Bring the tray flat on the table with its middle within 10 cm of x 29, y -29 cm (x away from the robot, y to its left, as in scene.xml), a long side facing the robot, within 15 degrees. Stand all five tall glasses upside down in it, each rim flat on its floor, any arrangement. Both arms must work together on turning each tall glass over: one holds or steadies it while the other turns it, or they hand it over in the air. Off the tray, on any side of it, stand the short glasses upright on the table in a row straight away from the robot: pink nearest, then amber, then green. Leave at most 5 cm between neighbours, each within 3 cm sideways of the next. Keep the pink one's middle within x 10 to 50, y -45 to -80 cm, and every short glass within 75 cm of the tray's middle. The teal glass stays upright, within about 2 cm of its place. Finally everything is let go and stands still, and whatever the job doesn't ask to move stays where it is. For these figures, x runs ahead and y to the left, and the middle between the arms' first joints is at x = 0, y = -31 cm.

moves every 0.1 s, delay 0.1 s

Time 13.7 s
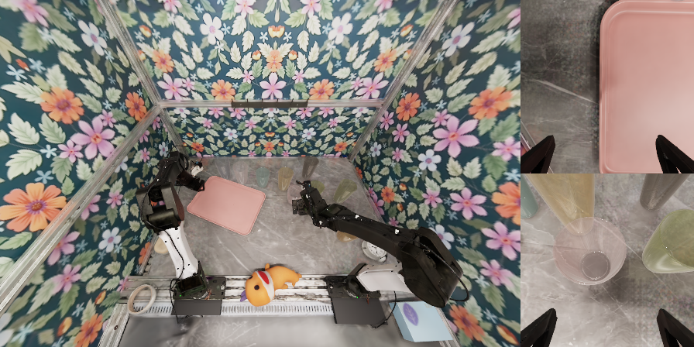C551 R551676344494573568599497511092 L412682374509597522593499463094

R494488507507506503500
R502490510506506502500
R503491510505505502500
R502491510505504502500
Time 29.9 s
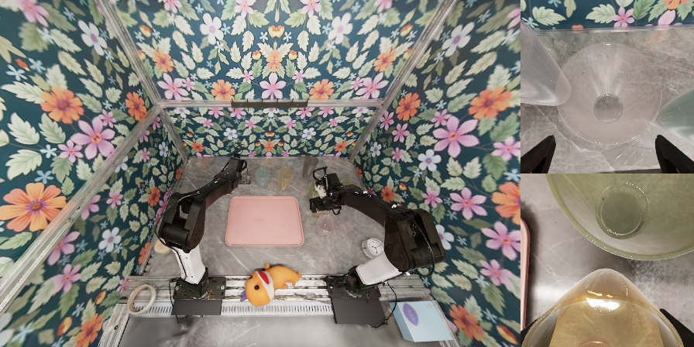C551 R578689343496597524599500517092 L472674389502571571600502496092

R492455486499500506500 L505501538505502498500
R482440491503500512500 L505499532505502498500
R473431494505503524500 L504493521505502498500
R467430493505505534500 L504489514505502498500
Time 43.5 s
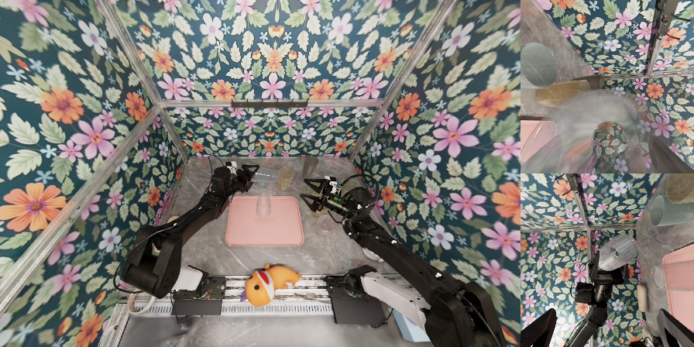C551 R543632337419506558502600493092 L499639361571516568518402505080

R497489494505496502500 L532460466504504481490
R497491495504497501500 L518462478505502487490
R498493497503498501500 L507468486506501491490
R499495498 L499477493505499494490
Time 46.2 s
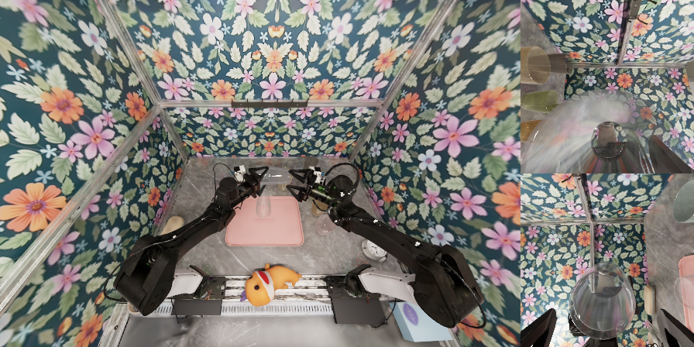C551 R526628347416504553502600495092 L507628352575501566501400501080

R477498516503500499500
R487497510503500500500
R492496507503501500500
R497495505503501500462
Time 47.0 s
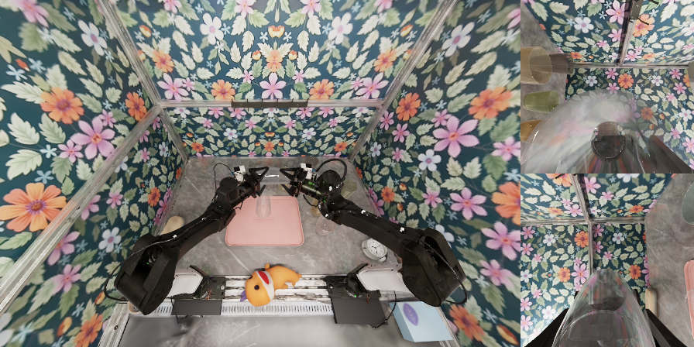C551 R521628350415505553502600494065 L507629353575501566501400501080

R498497503503501500490
R499497502 L501499499500500500514
R499497501 L502499498499501500514
R500497501 L502499498499501500511
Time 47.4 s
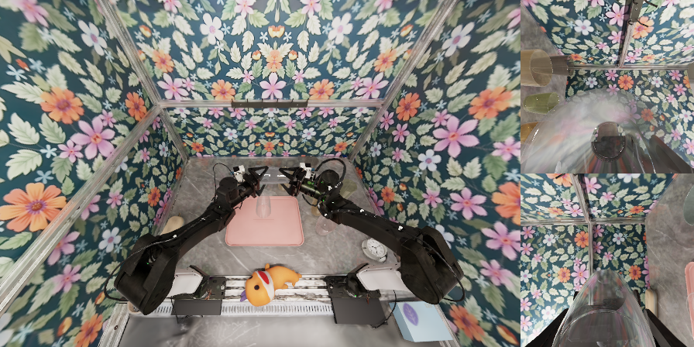C551 R520629351416505553503600495065 L507629353574501567501400501087

R501495500 L501499498
R501494499
R501495499
R501495499 L496504487498502501500
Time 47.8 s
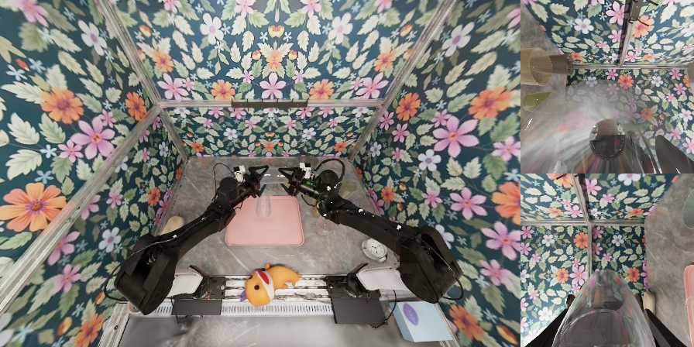C551 R520629351416505554503600497065 L507629353574502567501400501092

R501496499 L490509476496503502500
R506524490499492486490 L480509462496504502500
R512552482498485471490 L472509456497504502500
R523552479502482460490 L464506462498503501500
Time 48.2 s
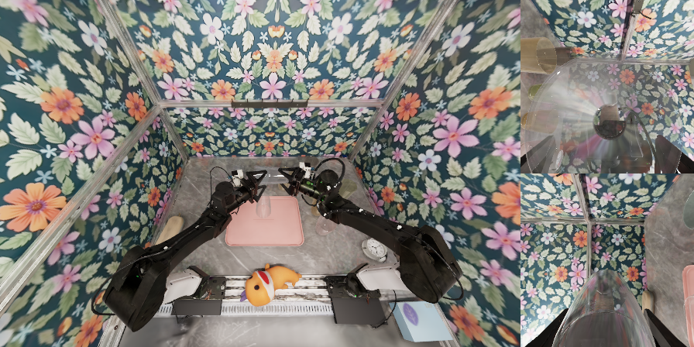C551 R521632351415511551512599498065 L503629342577503563502400503092

R531540478505480456490 L459506472
R536525480508480454490 L458504488499498500500
R539518483510481452490 L460504496500496500500
R537524483509481450490 L475508500499497500500
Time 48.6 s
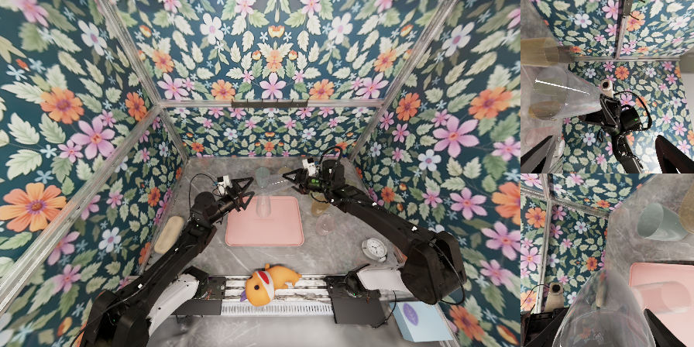C551 R529636352418537544546588511065 L491626336576500565500400499092

R535534483507481448490 L488510500
R528549484504482447490 L497509498
R524558485501483445490 L498508499
R516558485501483446490 L498508500
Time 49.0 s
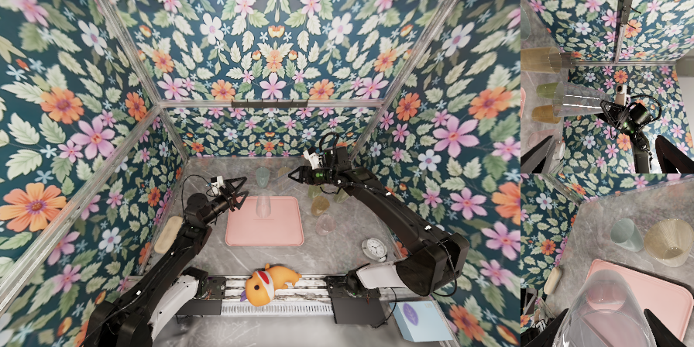C551 R537636353435563543576556533065 L487626337575499566500400499092

R510549487503483447490 L497508500
R497545492507484455490 L498507500
R486542496509486463490 L499504500
R488552493504490475490
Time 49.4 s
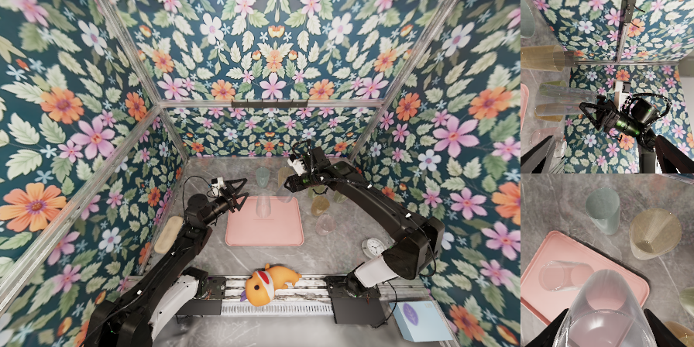C551 R533649351464584541584511553065 L487628336575501566500400501092

R492559491500495484490
R502562490497499490490
R505562489495500492490
R507552489494500493490
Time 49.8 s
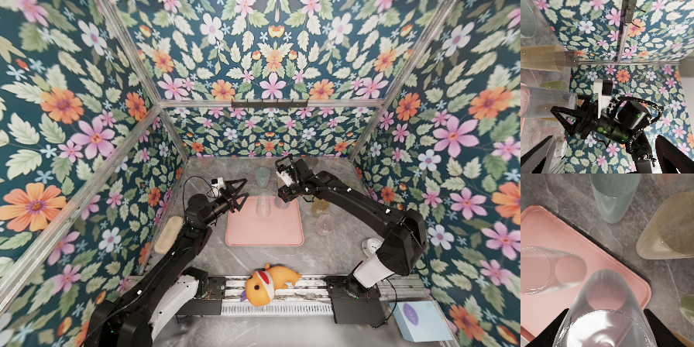C551 R530661349470586540582501558065 L487628336575501566500400501092

R507543487493500494490
R506530488494500495490
R507523489494500495490
R506519489495500496490
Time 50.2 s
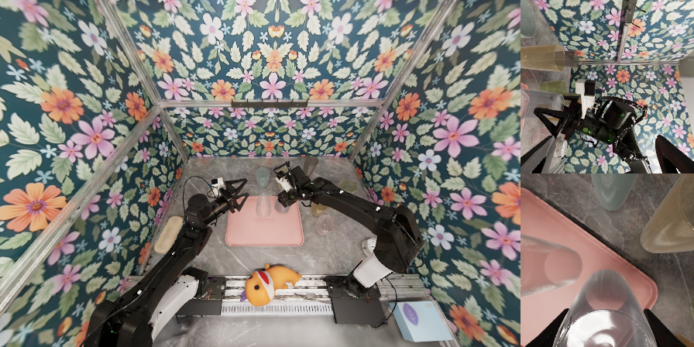C551 R530669348472587539582500558065 L487628336575501566500400501092

R507520488494500495490
R508520487494500495490
R508520487493500495490
R507518488494500495490
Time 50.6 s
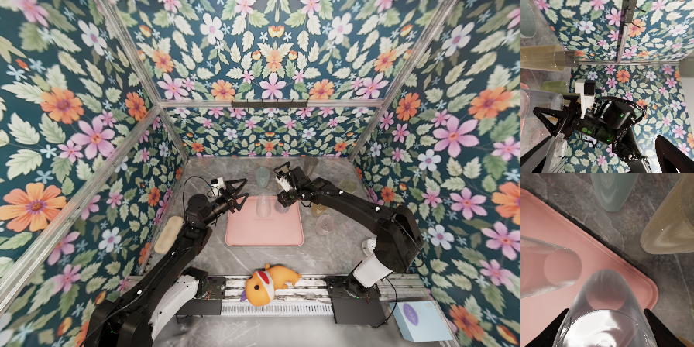C551 R530670348472588539582500558065 L487628336575501566500400501092

R505513491495500496490
R504507493497500497490
R503503496
R502501498
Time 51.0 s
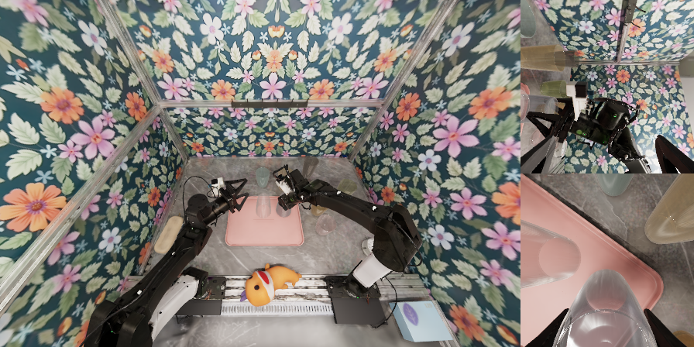C551 R531674346475590536581500558065 L487628336575501566500400501092

hold
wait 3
R499502502
R498504503501500501490
R499506502
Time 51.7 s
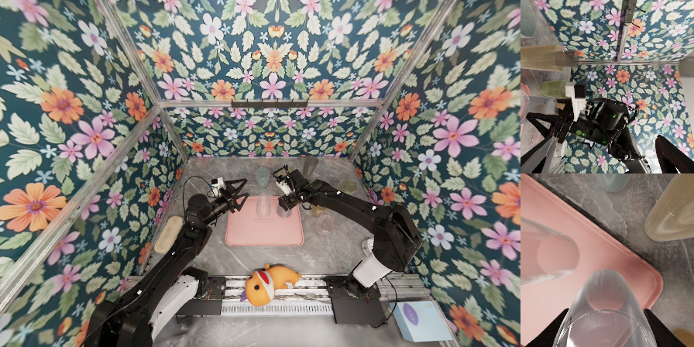C551 R532674345476590535582500558065 L487628336575501566500400501092

R499507501500500501490
R500505501500500500529
R501504499499500500529
R504504495497500498519
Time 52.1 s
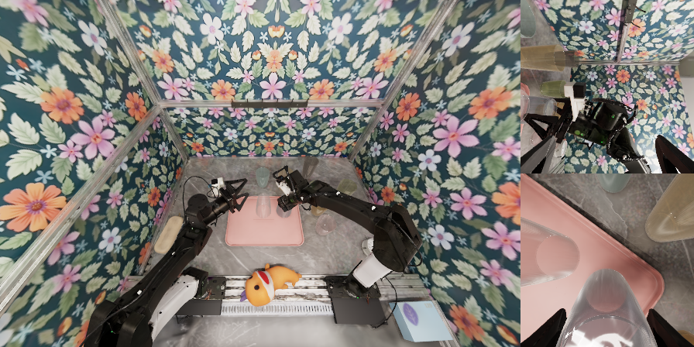C551 R532675346475590536582500558083 L487628336575501566500400501092

R506504491495500497500
R507491491495499497500
R506476492496499499500
R507459497498497501500
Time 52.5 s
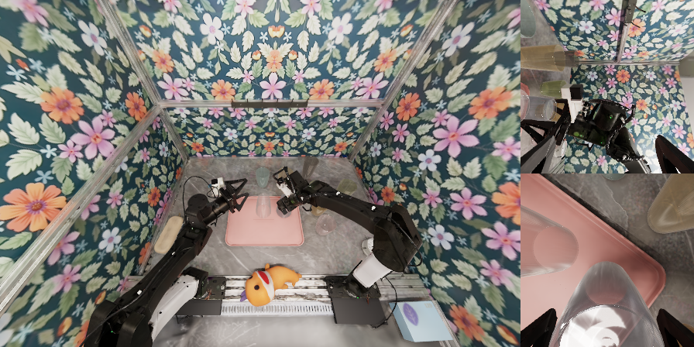C551 R534675343479593531582499558092 L487628336575501566500400501093

R509447501501495504500
R526447506505498505500
R543451511508503506500
R564461512512513504500
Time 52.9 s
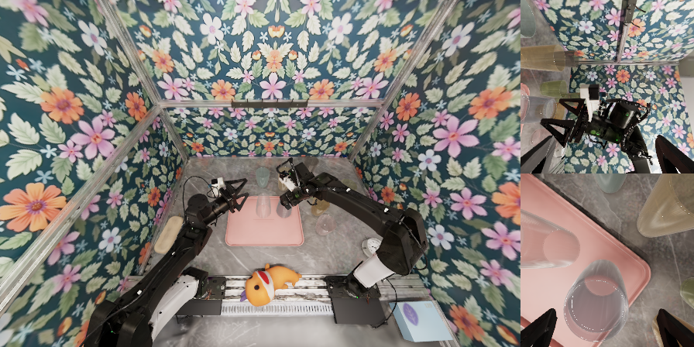C551 R537664345476591533581500558092 L487628336575501566500400501093

R574472510515519503500
R578485503516525503500
R578488504518528504500
R576489506520530505500
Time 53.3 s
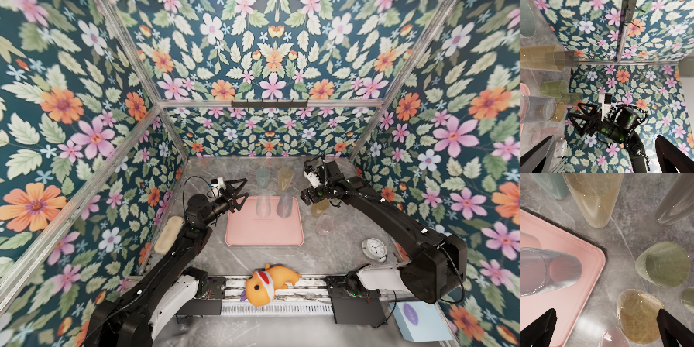C551 R562658346483586548592496540092 L487628336575501566500400501093

R576489508522532506500
R572491508521531506500
R569492507521529506500
R557493507518523506500
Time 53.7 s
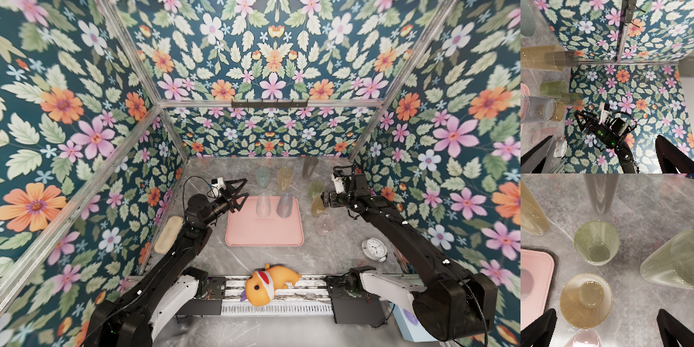C551 R589661344502577564600496503092 L487628336575501566500400501093

R548495506516517505500
R542495505511513503500
R540495503508511502500
R525492505507506501500
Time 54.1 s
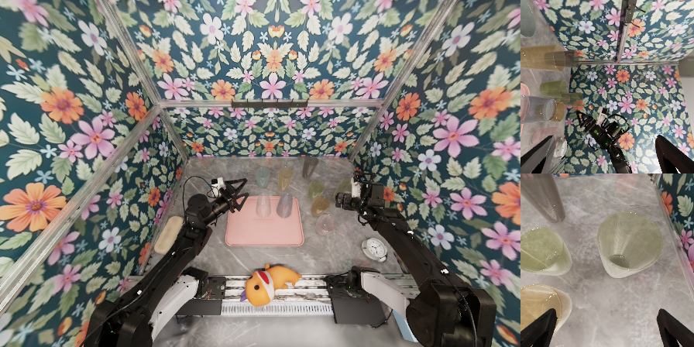C551 R604664343513573568599498484092 L487628336575501566500400501093

R511492505506502501500
R501493506505498501500
R499493505504498500500
R499493505504498500500
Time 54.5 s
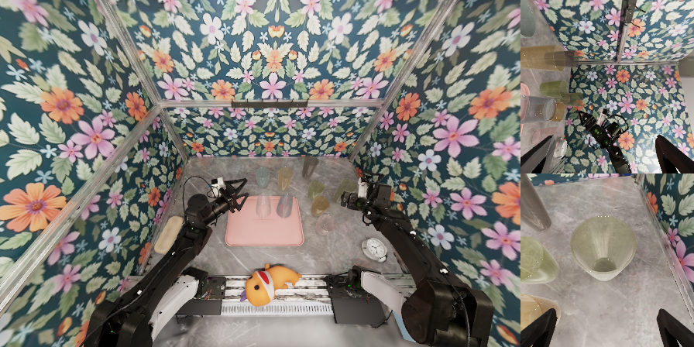C551 R609663343516571569598499478092 L487628336575501566500400501093

R499493504504498500500
R500494504503499500500
R499495502
R500497501
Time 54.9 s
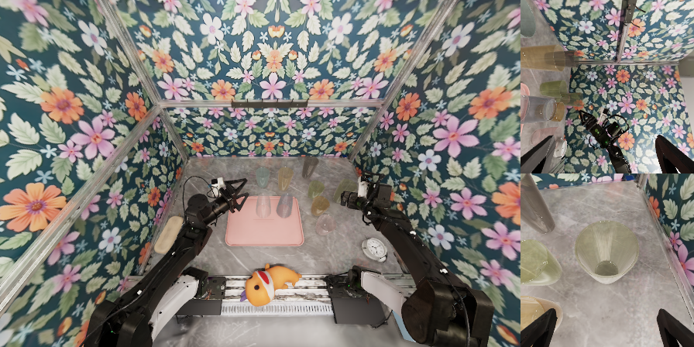C551 R609662344515570570598500480092 L487628336575501566500400501093

R500497501
R501498500
R501498500
hold
hold
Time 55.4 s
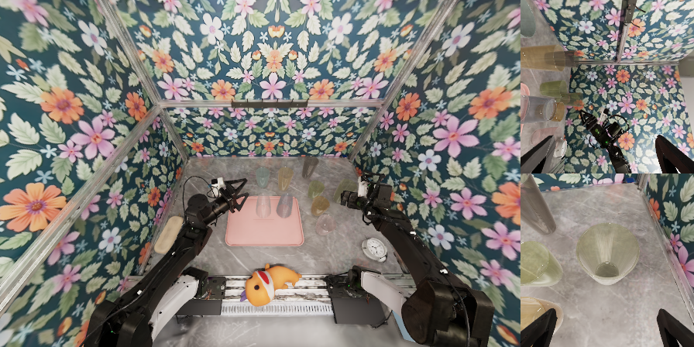C551 R609662344514569571598500480092 L487628336575501566500400501093

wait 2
R504500518504500499500 L504500499499507501500
R508500536508500499500 L509499499499514501500
R510512548506500499500 L509499499499513501500
R511520551504500499500 L509495498501510500500
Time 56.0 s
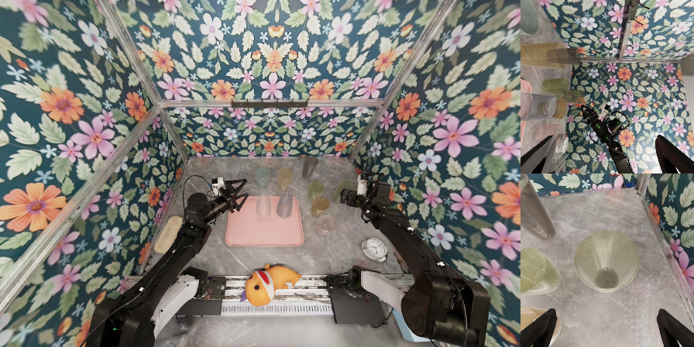C551 R610664349515568572598500480092 L487630337578503563501400503093

R510518549504500499500 L507490496503507499500
R509514546504500499500 L505489498503504499500
R507511538503500499500 L504491499502503500500
R506510531 L503493500
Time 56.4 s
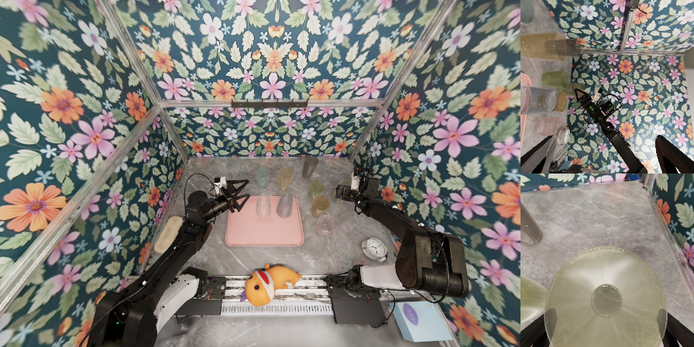C551 R612674361514569571598500480092 L488630336581502558501400503093

R504507518501500499500 L503494501
R502504510 L502499501
R501500507500500500473
R501499507500500500473
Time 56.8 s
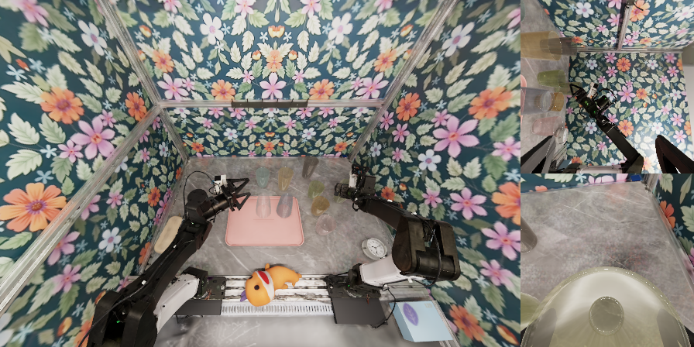C551 R613677365514569571598500480086 L489628336582501557501400501093

R501504501497500500485
R500508496494501501485
R497496493492501502485
R495485490491501503490
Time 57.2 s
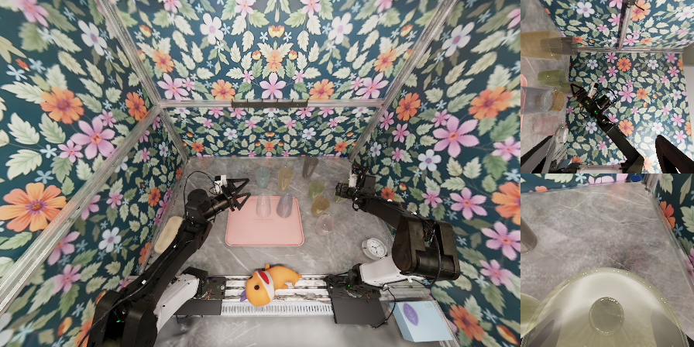C551 R613677365514570570598500480081 L489628336582502557501400502093

R480464490494500510490
R465444492498498516490
R450429495503497527490
R438426495504496535490
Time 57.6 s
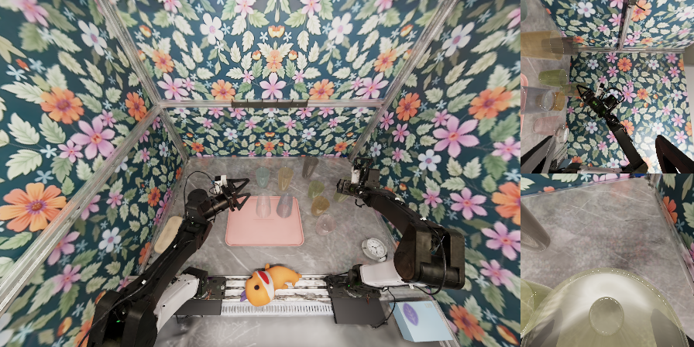C551 R607662364505572569598510482081 L489628336582502557501400502093

R432434492503496543490
R428442490502495547490
R423447490502494550490
R421446492504493551490
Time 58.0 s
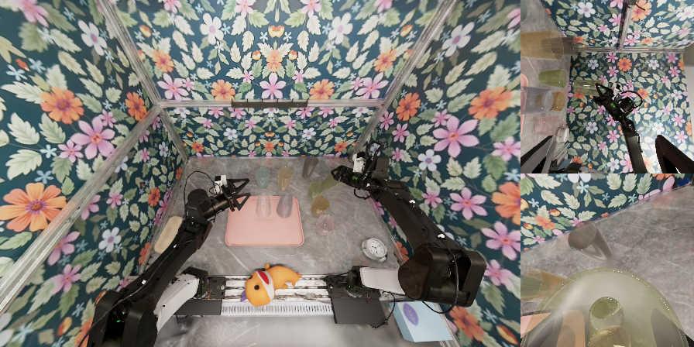C551 R590645364479565573589544487081 L489628336582502557501400502093

R419443492506493551490
R419440493508493552490
R421450491508494551490
R424456492508495551490
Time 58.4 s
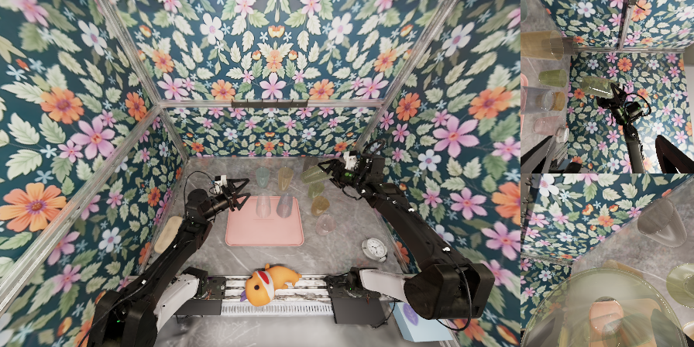C551 R563630360445540574555583495081 L489628336582502557501400502093

R428469491505495547490
R430475489505495545490
R438481491504497537490
R444490494502499530490
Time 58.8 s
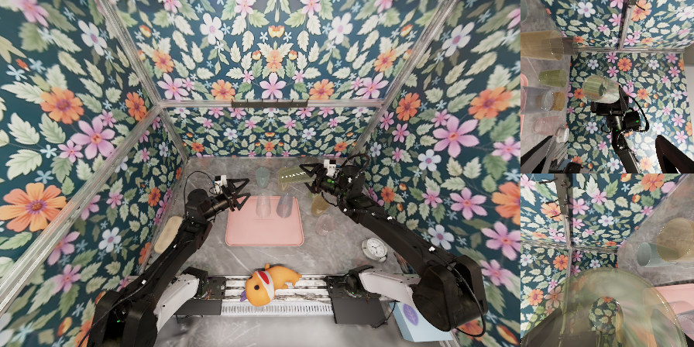C551 R541630355429519568523597497081 L489628336582502557501400502093

R453493496501499521490
R459493494501498514490
R476490498502500509490
R489489501503502506490
